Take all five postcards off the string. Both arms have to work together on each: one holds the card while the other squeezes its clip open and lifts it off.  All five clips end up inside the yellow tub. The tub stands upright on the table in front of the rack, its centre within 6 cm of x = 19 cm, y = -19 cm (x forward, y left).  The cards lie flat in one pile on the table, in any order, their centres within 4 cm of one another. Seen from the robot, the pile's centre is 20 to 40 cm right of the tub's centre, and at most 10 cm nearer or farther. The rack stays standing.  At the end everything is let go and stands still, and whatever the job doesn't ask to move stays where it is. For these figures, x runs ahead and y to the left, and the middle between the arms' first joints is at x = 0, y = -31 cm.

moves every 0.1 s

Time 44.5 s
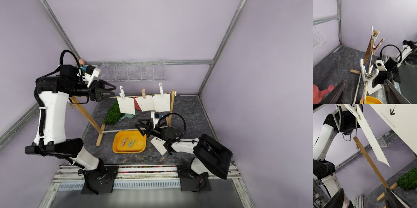C550 R471625318410468529507556583061 L445582340597519516521478405058

R505485501500503508500 L503498498499504495500
R504487502499503507500 L503498499499504496500
R504489502499503507500 L503499499499504496500
R503490501499502506500 L503499499499503497500
R502494501500502504500 L502500499499502498500
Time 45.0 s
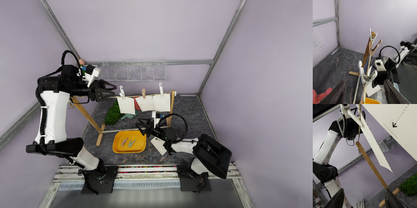C550 R472621319413462531505556583062 L446581339598516514517478404058

R501497501
hold
L500502501
L500502501
R499502499 L499502501
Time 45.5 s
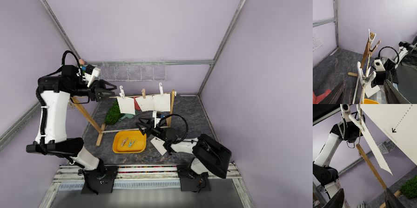C550 R472621319414460532505556583062 L446581339598515513516477404058

R499502499 L500502501
hold
hold
hold
hold
L507501499500502501507
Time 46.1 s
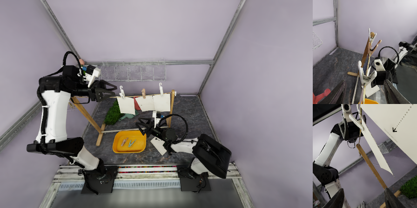C550 R472621319414460532505556583062 L447582339598515512516476404060

L514503498500504502507
L523506498499506503500
L527509502499506504500
L524510505499505504495
L520510508499503504495
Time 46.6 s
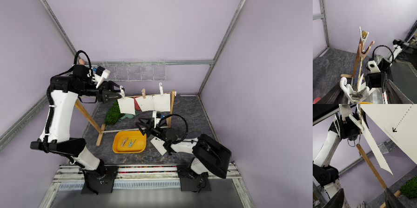C550 R472621319414460532505556583062 L457583336599517501505476403062

L510508512490500502477
L504505513481498500479
L499503515470496498487
L498501513462495497500
L498500509461495496500
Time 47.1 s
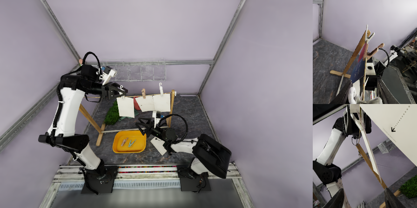C550 R472621319414461532505556583062 L459586340599516497506449414038

L498500508462496496500
L498499507474498497500
L497494503486498498500
L497495503493499498500
L497496501496499499500
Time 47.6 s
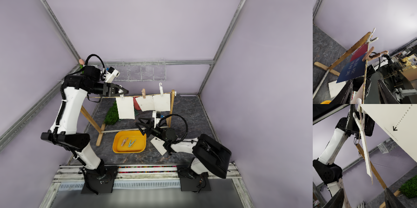C550 R472621319414461532505556583062 L460586342599513496506428431038

L497496501
L497497501
L497497501
L497498501
L498498501
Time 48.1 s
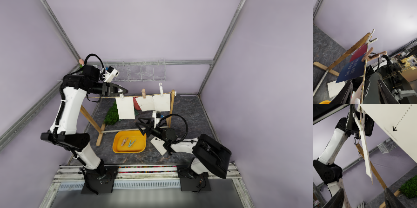C550 R472621319414461532505556583062 L459585342599512496506427432038

hold
hold
hold
hold
hold
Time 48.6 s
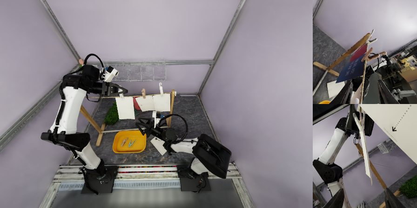C550 R472621319414461532505556583062 L459585342599512496506427432038

hold
hold
R488493506500502502500 L500500501500499500500
R476487511501504504500 L500500502500498501500
R470481514501506505500 L499500502500497502500
R473479516501508506500 L499496500501497502500
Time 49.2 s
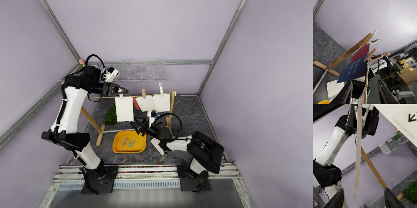C550 R464619320414459531504555583062 L459586343599512496506425434038

R484482514501508505500 L499495498502497502500
R490487513500507504500 L498495497502497503500
R496492510500506503460 L498496496502497503500
R499493508500505503460 L498495496503497502500
R500494506500503502460 L499496496502498502500
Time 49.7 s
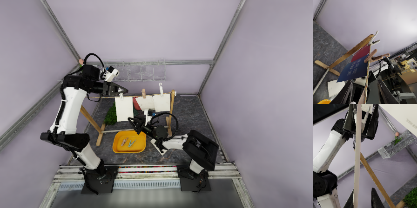C550 R460617322417457535507555583017 L459586343599513498509425434038

R501493505500503502477 L499497497
R501492504501502503490 L500499500
R501492504500502502500
R501493504
R501494503
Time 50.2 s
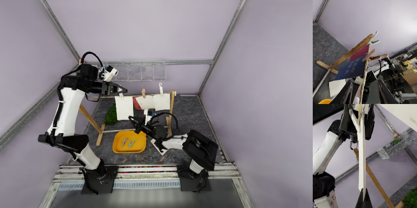C550 R460617323418457536508555583001 L458585343599514500510427433038

R501494502 L500502502499500500491
R502494501 L500503503499500500491
R502494500 L500504504500500500476
R502495500 L500503504499501499479
R502495500 L501501502499502498487
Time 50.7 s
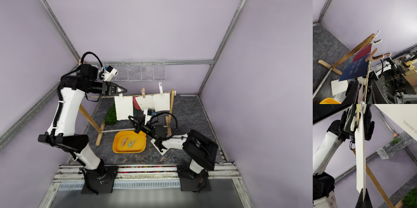C550 R459616323417457537508555583001 L458586344599516502513427433017

R502495500 L501501501499502498493
R502500497 L502500500499502498493
R502506494500501500500 L502499499499502498493
R502511491499501499500 L502496497510502499490
R503517490499501497500 L502493495522503500490
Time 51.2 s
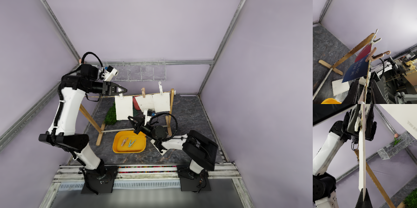C550 R459616322419456537508556583001 L458586344599516502513429431017

R503517492499501496500 L502490492533503501504
R502518494499500495500 L502488488541502502500
R500515495499499496500 L502485490533501501490
R500514494499498496500 L501483496524500501490
R499515494499498495500 L501482505515500500504
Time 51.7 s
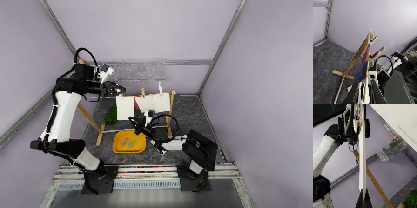C550 R460617322420455539509555583001 L458583342599516505512454412017

R499516495499498495500 L501482508509500500500
R499513495499498496500 L502487508505500500490
R498508496499498497500 L502494507
R498504497 L502501505497500500504
R498502498 L502503504
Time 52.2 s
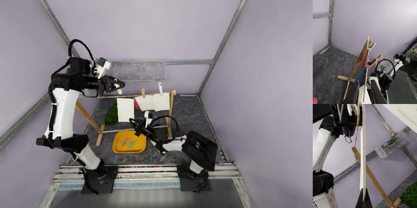C550 R460620321418458539511556582001 L458577344599515507512462408017

R499502499 L502504502497500500490
R499501499 L502504502
L502503502498500500504
L502503502
L502502501499500500490
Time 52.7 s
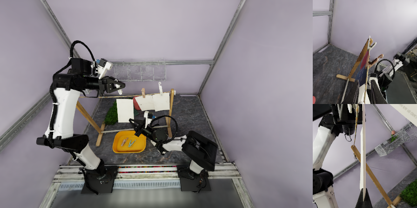C550 R460621321417460539511557582001 L458578344599515506512459409017

R501498499
R501498499 L501498499502500500504
L500497498
L500497498502500500490
L500498498
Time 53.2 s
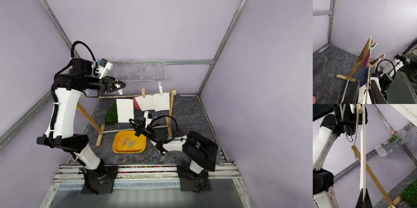C550 R460620321417459539510556582001 L458578345599515506512459410017

L500498498501500500504
L500498497
L500499498501500500490
hold
L500500500500500500504
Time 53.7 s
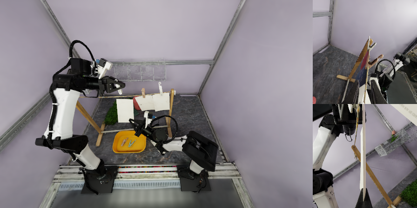C550 R460621320417459539510556582001 L458577344599515507512460409017

hold
L500501501499500500490
hold
L501501501499500500504
hold
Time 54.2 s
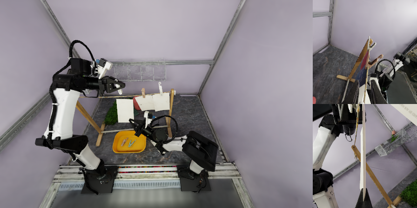C550 R460621320417459539510556582001 L458577344599515507512460409017

L500501501500500500490
hold
L500501502500500500504
R499506488500500499500 L500496495500497502500
R498512476499500497500 L501491488501494504490
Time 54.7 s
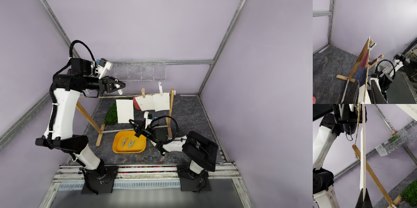C550 R460622318416460538510557582001 L458578344599516507513460409017

R500517470495498492500 L503492475501489508490
R504516474493497487500 L505493464502486511504
R513518483490497483500 L506511457502484516500
R517527487487496478500 L505529460502483520490
R521542490484494474500 L503556472499483523490
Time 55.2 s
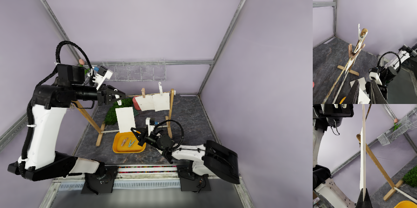C550 R466622306410472535512560579001 L462581325593531518529464411017

R524553491482492471500 L500572485497483524504
R530561494480491470500 L498581496497484524500
R535564496479492470500 L497582501499486523490
R540565496477492471500 L496579504501488521490
R544567494476491472500 L495576505503489519504
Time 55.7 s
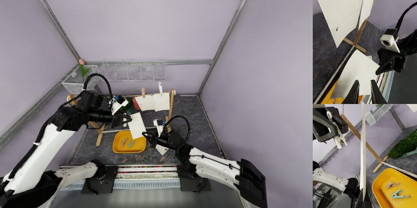C550 R481634306405503531525568569001 L463615316577560522548468419017

R548569493474492473500 L495573507503490517500
R551570490472491474500 L495572508504491516490
R552571487470491477500 L496572509504492516490
R553570484468491479500 L496572510504493515504
R550570479466490484500 L496572511504493514500
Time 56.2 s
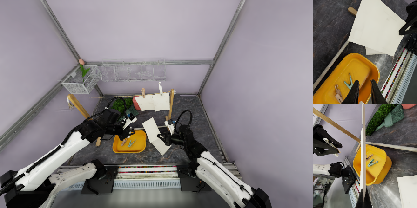C550 R503654309410535527544576548001 L461649312559578522559478422017

R546567475464489488500 L496571512505493514490
R534558472465487494500 L497568514505493513490
R524550471467487499500 L498566516505493513504
R513531475475487504500 L498559518505493511500
R506518483483488507500 L499552518506494510490
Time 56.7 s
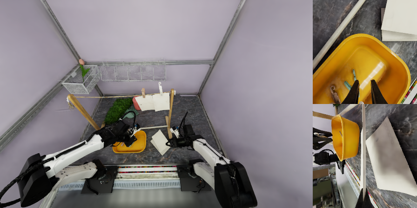C550 R517678304415553502552584517001 L459677312543587523565487425017

R502509490488491507500 L500540518507494508490
R500506494490493507500 L501533518507495507504
R499501495492495506500 L501523516506495505500
R499497497493497506500 L500516514505496504490
R498495498494498506540 L499510511504497503527
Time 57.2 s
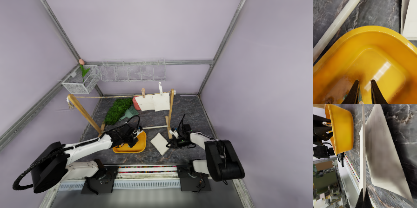C550 R518684303414550489549586513008 L459690316534590527568496427021

R498494498494500505540 L499507508503497502528
R498494498494501505540 L498506505502498502519
R499493498494501505523 L497505502
R499493498494501504515 L496505501
R499494498494501504500 L496505501500498503500
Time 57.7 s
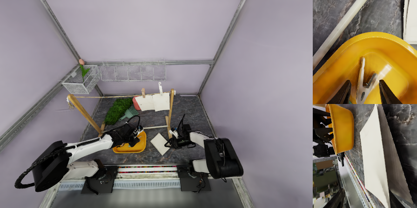C550 R518684303414550488548587514061 L460691317535589530569497427043

R498494498494501504500 L496506501500498503500
R499494498495501504500 L496505500
R499496498496501503500 L497503500
R500497499
hold
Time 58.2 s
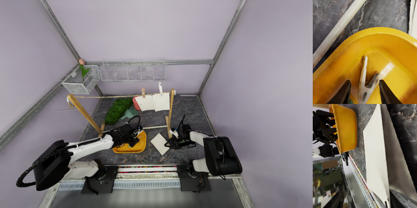C550 R517683302412545487545589509061 L459692317532590531570499429043

hold
hold
hold
hold
R505501501501500498500 L501492498500502498500
R511501502 L501485497501503497500
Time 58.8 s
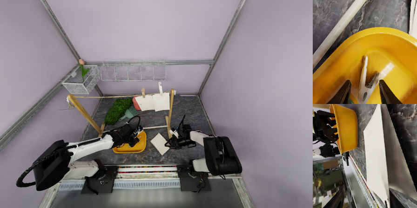C550 R517683302412545487544589509061 L458692317532590531570500429043

R519500503501500497500 L501474495502504496500
R524501501500499496500 L501464495503505495500
R532501498500497496500 L502456495504507494500
R537502494499496496500 L503451496504508493500
R527491492503501494500 L503446495504509492500
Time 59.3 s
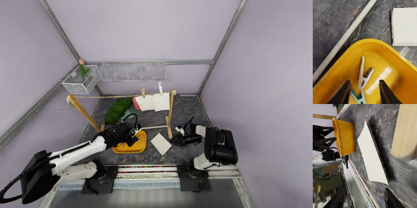C550 R530682309411546495546589507061 L460679316540585534566498425043

R512479490507506491500 L501444494504510492500
R497469491510509491500 L499442495505510492500
R491468495508513492500 L499441495505510493500
R488474499503515496500 L499442494505510493500
R487477503502516499500 L499442495505510493500
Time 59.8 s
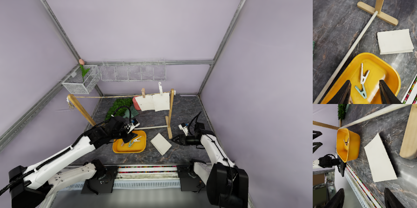C550 R529668308416552516555582519061 L461657316552577536560498420043

R486478507502516501500 L498442495506510492507
R485477511504516502500 L498441495506510492507
R485476514505517504500 L499440494507511491506
R485474518506518505500 L500439494507511491500
R483469521509520508500 L500440494507511491500
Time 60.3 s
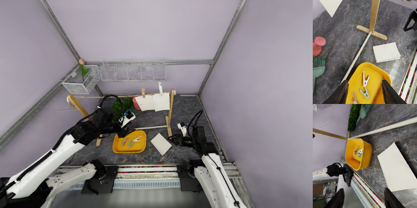C550 R521658307416547529553582521061 L461637318562569538553498415052

R481464525511522511500 L500440495507511491500
R479459527514525515500 L501442496507511491506
R479453531515527519500 L502444497507512492506
R481449532516529523500 L502444497507512492505
R484445533517530526500 L502443498508512491500
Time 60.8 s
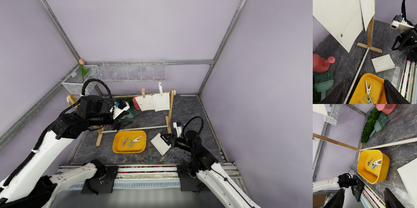C550 R508646307415529544544586527061 L462612320573556538545502411058

R488442530517531528500 L503443499509513490500
R491438527518531530500 L504444499509514490500
R493436523517531531500 L506445502509515490500
R496436519515531533500 L508445504510515490500
R501434514514531534500 L509450506510516490500
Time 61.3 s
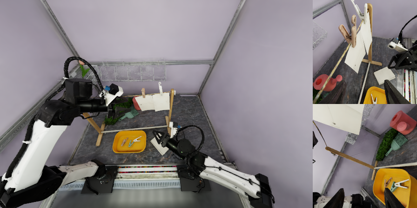C550 R496633309422502562530589534061 L464591326584543535535508407059

R506433510512530535500 L510455507510516490500
R511435505510529535500 L511464509509517491500
R515435502508528534500 L512470511508517492500
R518437500506526533500 L513477511508516493500
R521438499505524532500 L513483510507515494500
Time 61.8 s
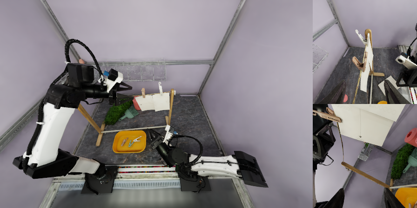C550 R488621307439479576518590540061 L469580334592532524521513403059

R525444500503521530500 L513488507507514495500
R525455499501517526500 L512490507507513495500
R524465500499514522500 L510492504507511496500
R521473499498511518500 L508493502507510496500
R518481500497509514500 L505490499507508496500
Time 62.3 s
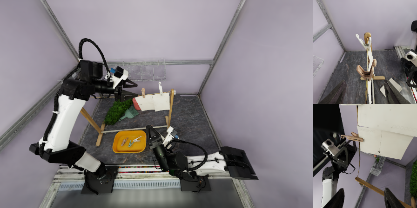C550 R490609305456465582506591542061 L474581339594529515511513402059

R517488501497506511500 L502489496507506496500
R515492502497505509500 L501488495506505497500
R513494502497504507500 L500488494506504497500
R511496501497503506500 L499489495505504497500
R509497501497503505500 L499491495505503497500
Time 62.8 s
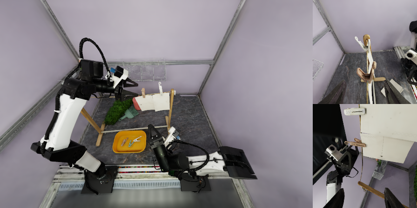C550 R492607305460463584503591541061 L475580339595527513509516402059

R508497501497502505500 L499492495504503498500
R505497500498501503500 L499493497503502499500
R503498500 L499496497
R502498500 L499498499
R501498500 L499505501
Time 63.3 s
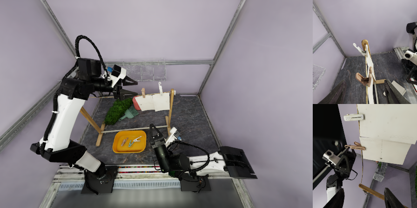C550 R494606305463464586501592539061 L475577338596525511506521402059

L499505502
L499505502
L499504502
L500503502
L500502502
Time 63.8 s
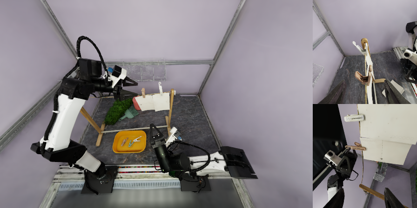C550 R494606305463464586500592539061 L475578338596526511506519402059

hold
hold
hold
hold
L506502503500499500507
L513505506500498501507
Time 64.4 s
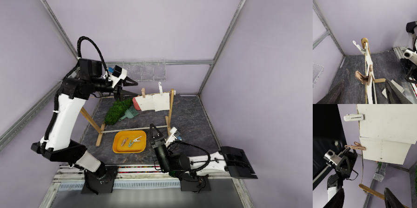C550 R494606305463464586501592539061 L475578338596526511507519402063

L522509507500498502500
L529512508500498503500
L530512508500498503494
L525510510500497502494
L515505511492498498481
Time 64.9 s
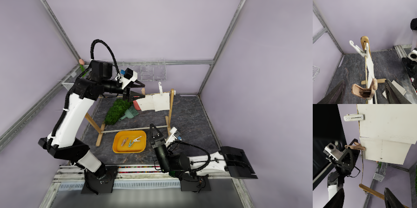C550 R494606305463464586501592539061 L483583340595530511506517402056

L509500511484499494484
L505499513471500490485
L504497513462502487493
L502498514455502487500
L502501513450503489500
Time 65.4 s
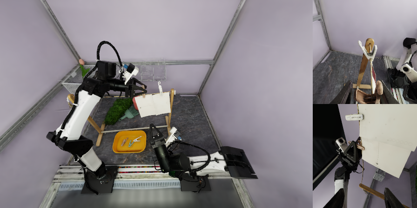C550 R493606305462464585500592539061 L485584345597523502507477403038

L503505510448504492500
L502507508448504494500
L501506506455504497500
L501505504461504498500
L501503501474504498500
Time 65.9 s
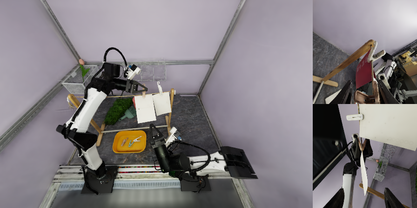C550 R493606305462464585500592539061 L485588348598514488502428431038

L501500500485502499500
L501499499493502499500
L501498499497501499500
hold
hold
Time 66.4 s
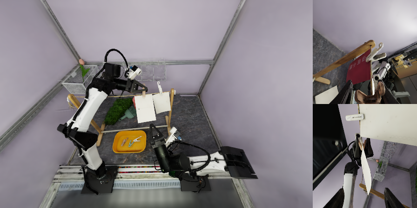C550 R493606305462464585500592539061 L485588348598513486501421438038

hold
hold
hold
hold
hold
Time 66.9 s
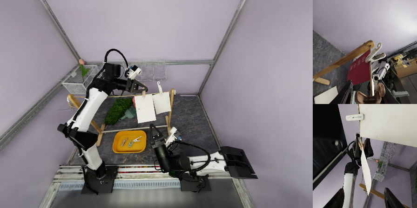C550 R493606305462464585500592539061 L485587348598512486500421438038

hold
hold
hold
R495495510501503502500 L500500500
R490490520501506504500
R487489525501507504500 L500499500
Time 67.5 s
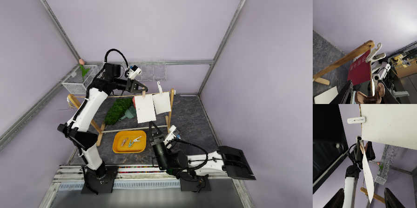C550 R492603309467462587499592540061 L485587348598512486500421438038

R486492524501506503500 L500499501
R489497517501504502500
R491499513
R493502507500500501460
R496503504500500500460
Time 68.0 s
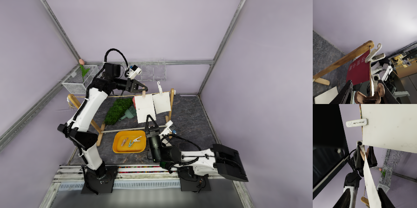C550 R490600315474460588498591541032 L485587348598512486500422438038

R495505502500500499460
R495506502500500499478
R495506502500500498491
R496505502
R497504501
